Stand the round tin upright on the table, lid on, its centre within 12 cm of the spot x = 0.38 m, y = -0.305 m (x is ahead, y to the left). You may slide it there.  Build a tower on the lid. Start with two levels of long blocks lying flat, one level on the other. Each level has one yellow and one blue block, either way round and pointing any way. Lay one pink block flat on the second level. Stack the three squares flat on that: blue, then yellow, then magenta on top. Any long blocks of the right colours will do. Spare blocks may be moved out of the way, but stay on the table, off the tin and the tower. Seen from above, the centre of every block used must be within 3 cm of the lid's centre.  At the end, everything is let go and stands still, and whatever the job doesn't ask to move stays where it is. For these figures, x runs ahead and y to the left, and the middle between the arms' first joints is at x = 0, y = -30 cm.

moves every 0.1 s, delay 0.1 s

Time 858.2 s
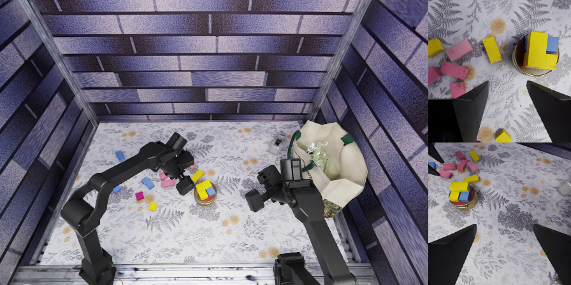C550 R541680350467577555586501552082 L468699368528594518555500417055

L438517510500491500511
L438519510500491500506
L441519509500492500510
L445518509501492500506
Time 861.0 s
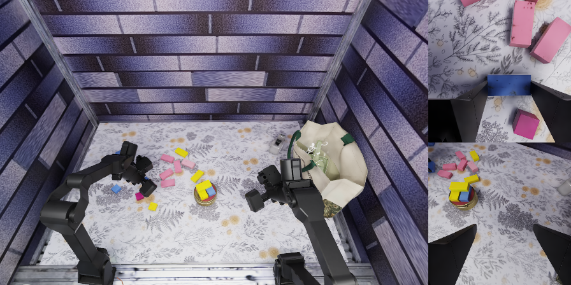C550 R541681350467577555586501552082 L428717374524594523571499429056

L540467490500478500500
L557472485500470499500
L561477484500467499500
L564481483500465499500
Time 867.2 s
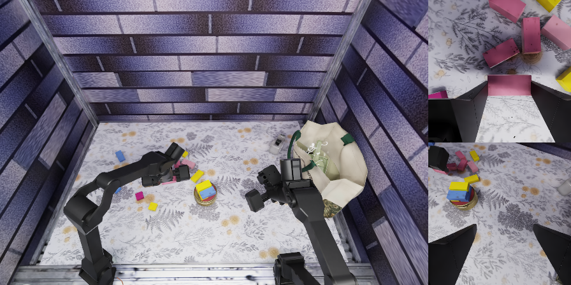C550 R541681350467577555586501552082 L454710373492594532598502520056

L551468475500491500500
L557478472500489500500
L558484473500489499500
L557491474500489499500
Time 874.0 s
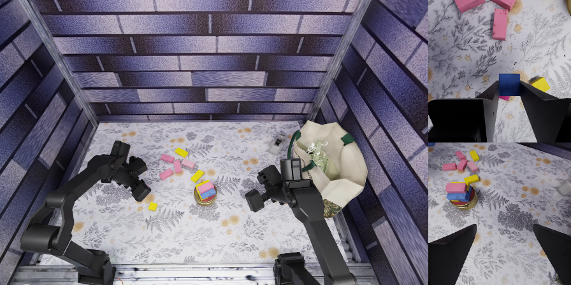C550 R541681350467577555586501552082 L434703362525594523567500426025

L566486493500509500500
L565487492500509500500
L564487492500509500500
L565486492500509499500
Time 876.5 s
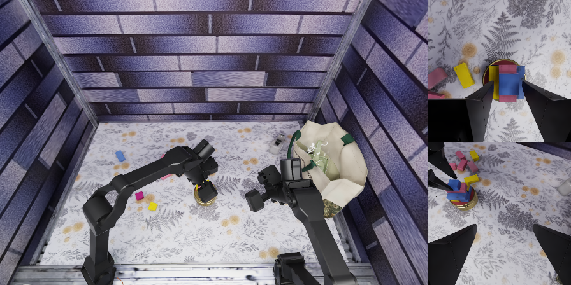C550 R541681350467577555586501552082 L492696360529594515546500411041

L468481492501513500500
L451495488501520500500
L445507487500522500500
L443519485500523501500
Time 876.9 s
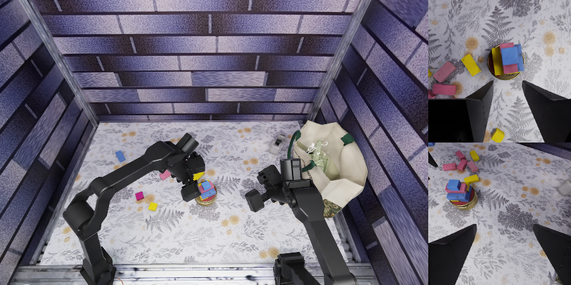C550 R541681350467577555586501552082 L478691357532594510529500404041

L444522486501523501500
L446527486501522501500
L448530487500521500500
L452530487500520500500
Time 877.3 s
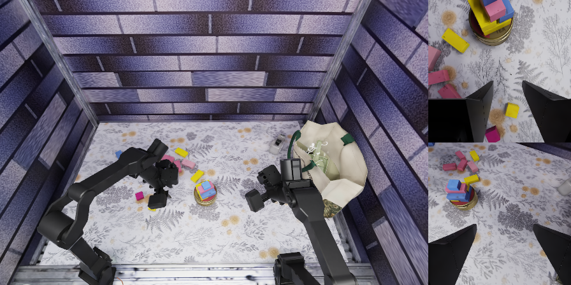C550 R541681350467577555586501552082 L456700352534594499498500400041

L455528488500519500500
L466521491500514500500
L476515494500510500500
L489507497500505500500
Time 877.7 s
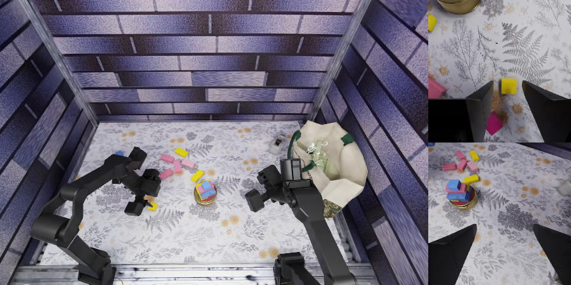C550 R541681350467577555586501552082 L439710348534594491474499403041

L496503498
hold
hold
hold
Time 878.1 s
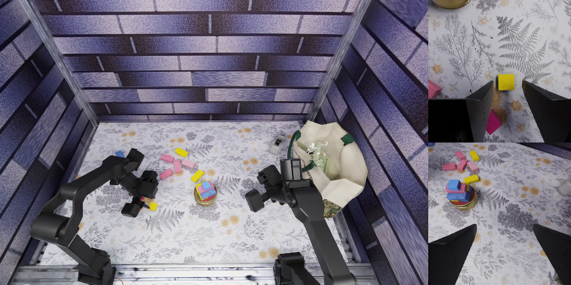C550 R541681350467577555586501552082 L438710347534594490472500404041

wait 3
L500506500500499500505
L500512501500499500505
L499517501500499501505
L499519501
L500516500500499500492
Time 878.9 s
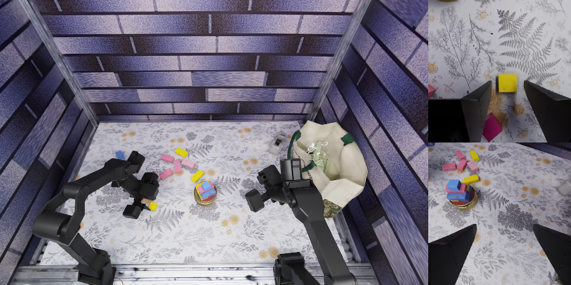C550 R541681350467577555586501552082 L438715348533594491473500404046

L500512500500499500492
L500506500500500500477
L500503500500500500487
L500501500500500500491
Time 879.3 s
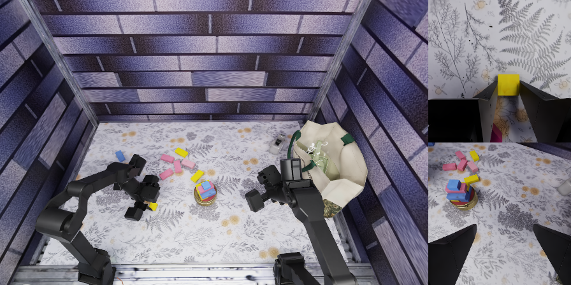C550 R541681350467577555586501552082 L437719348533594491474500403027

L500501499499500500495
L500500499499500500495
L500500500500500500495
L500500500500500500505
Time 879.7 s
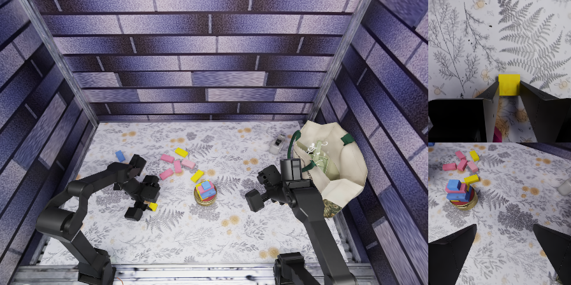C550 R541681350467577555586501552082 L437719347533594491474499403025

hold
L500489500
L500478500
L517468503500492499500
L533465506500485499500
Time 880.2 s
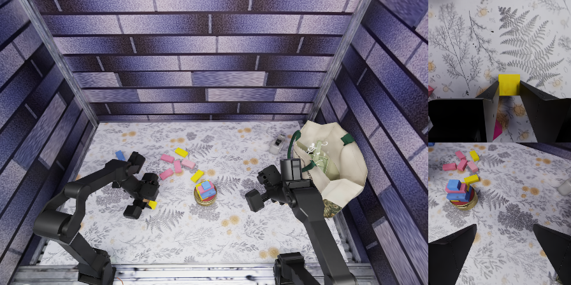C550 R541681350467577555586501552082 L438714348533594491475500403025

L550466511500478499500
L556470512499475499500
L560473511499473499500
L560473512500473500500
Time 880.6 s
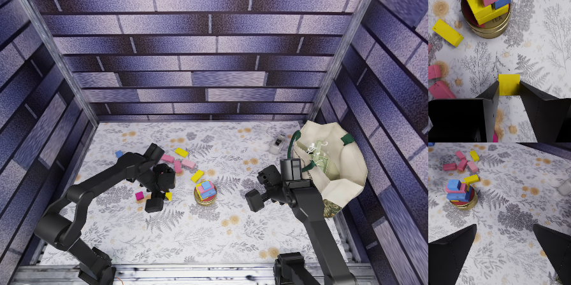C550 R541681350467577555586501552082 L458702351535594501505499400025

L556473512500474500500
L553474511499476499500
L540481508499482499500
L529487506500487500500
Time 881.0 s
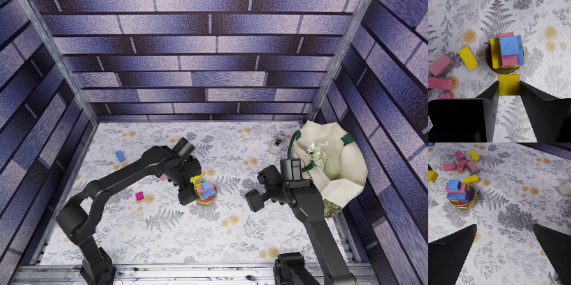C550 R541681350467577555586501552082 L480692356531594513538500408025

L514494503500493500500
L504498501
hold
hold
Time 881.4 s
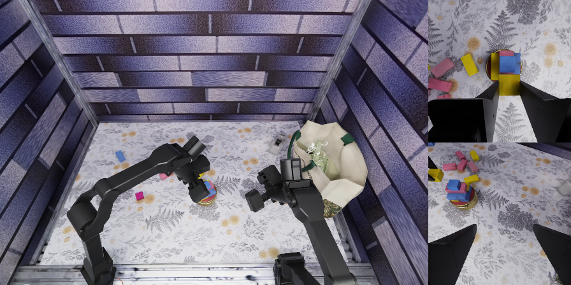C550 R541681350467577555586501552082 L485690357530594516546500411025

hold
hold
L507501502
L512503505
L517505508
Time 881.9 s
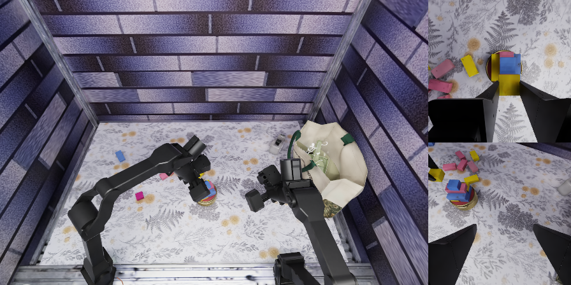C550 R541681350467577555586501552082 L488690358530594516546500411025

L518509509500499501500
L512511505
L505510502
L501507501500500500518
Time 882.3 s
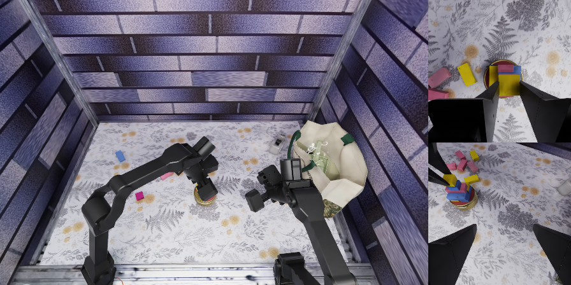C550 R541681350467577555586501552082 L492694360529594516546501411025

L500503501499500500518
L500491500500500500512
L500480500
L482478500
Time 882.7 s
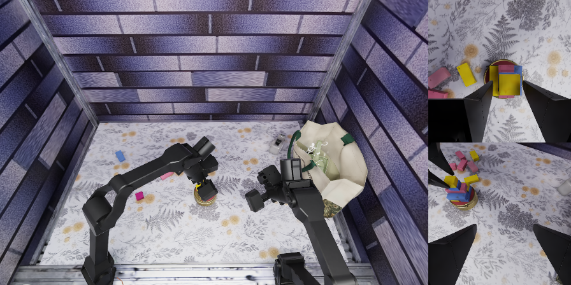C550 R541681350467577555586501552082 L493692360529594516546500411043

L464481499
L447495500500501500500
L441506500
L439516500500502500500
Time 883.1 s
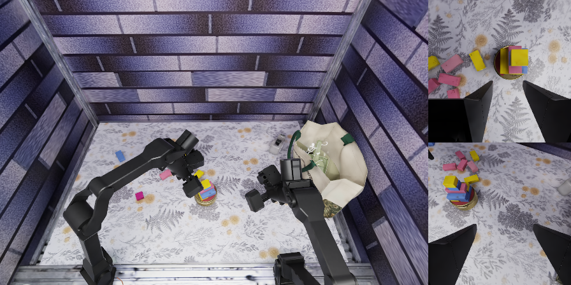C550 R541681350467577555586501552082 L477687360529594515546500411043

L440521499
L442525499
L443527499500502501500
L444527499
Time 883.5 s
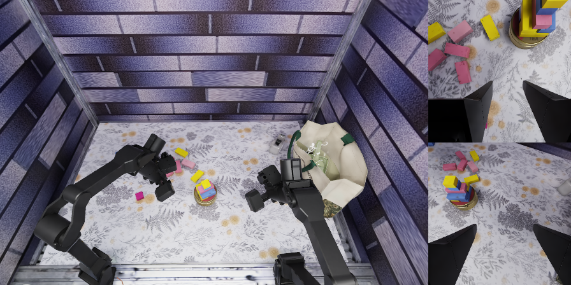C550 R541681350467577555586501552082 L453696360530594515545500411043

L443528499
L446526499
L449524499500501500500
L462518500
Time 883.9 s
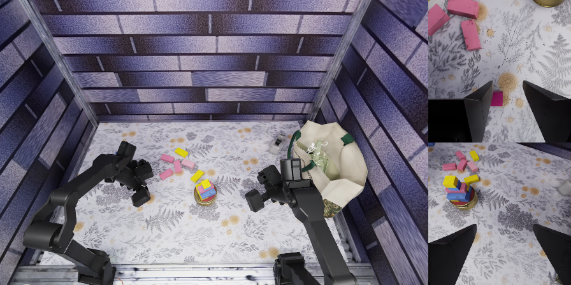C550 R541681350467577555586501552082 L431706359531594514544499410043

L473514500
L488506500
L496502500
hold
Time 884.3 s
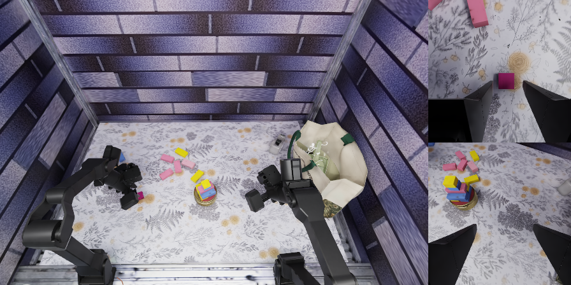C550 R541681350467577555586501552082 L422710359531594514543499410043

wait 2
L500506500500501500505
L500512500500501500505
L500518500
L500521500
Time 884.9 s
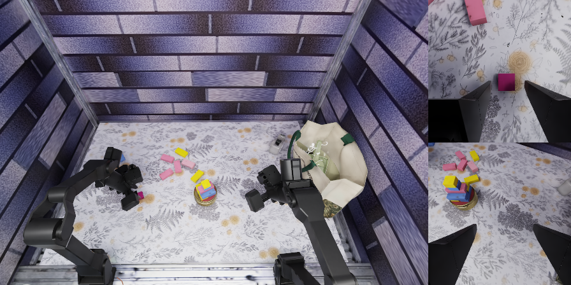C550 R541681350467577555586501552082 L422713359531594514542499409048

L500517500500500500490
L500512500500500500490
L500506500500500500480
L500503500500500500486
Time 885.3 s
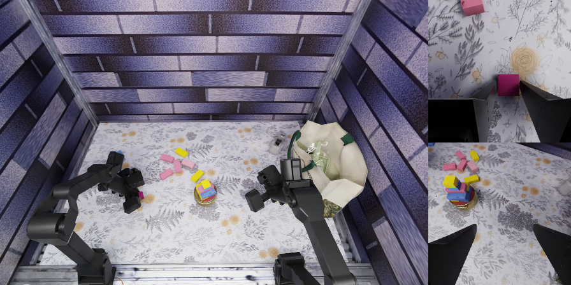C550 R541681350467577555586501552082 L422720359531594514542499409030

L500501500500500500491
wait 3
L500500499500500500506
hold
hold
